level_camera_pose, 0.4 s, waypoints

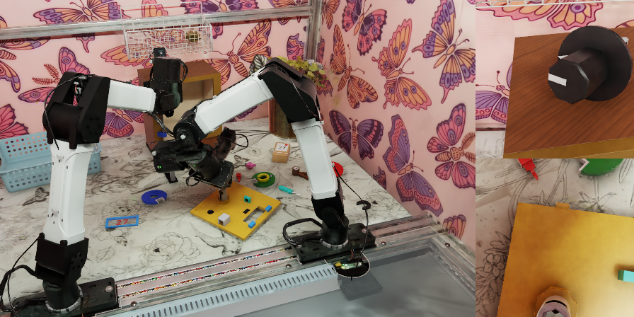R -45 621 939, 28 78 56, 87 3 -49, 40. L -228 448 1168, -30 20 93, 95 4 29, 13. Camera 715, 0 51 86, 100 0 0
R489655485528578556587503451040 L443612542470520593595504529013

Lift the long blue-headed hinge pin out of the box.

R489655485528578556587504452040 L443612542471520594596504529008
